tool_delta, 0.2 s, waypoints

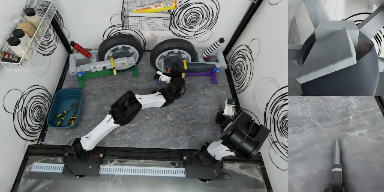R 457 866 377, 15 63 76, 98 -2 -18, 10. L 177 739 603, 7 3 100, 2 -100 2, 57. Camera 886, 0 87 49, 100 0 0

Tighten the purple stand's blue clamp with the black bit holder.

R543492499481509464490 L500500500500500498460
